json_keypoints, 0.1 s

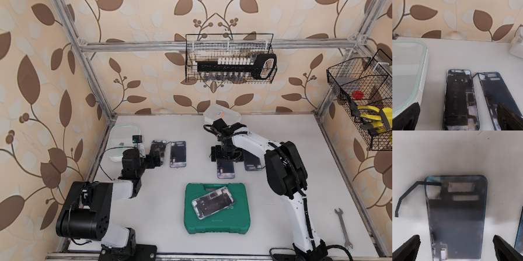R 401 -46 31, 18 2 -98, 5 -100 -1, 91. L 381 299 107, 92 -2 -40, 1 -100 9, 92. Camera -176 18 893, 66 7 -75, 7 -100 -4
{"right": {"points": [379.7, -48.1, 149.4, 398.7, 9.5, 31.9, 403.9, -101.5, 30.9]}, "left": {"points": [270.8, 301.9, 154.2, 381.7, 243.7, 111.5, 380.2, 354.8, 101.8]}}

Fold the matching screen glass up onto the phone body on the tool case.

{"right": {"points": [381.1, -47.2, 131.7, 396.9, 10.8, 13.8, 404.3, -100.6, 12.8]}, "left": {"points": [270.8, 302.0, 154.3, 381.7, 243.7, 111.6, 380.2, 354.8, 101.9]}}
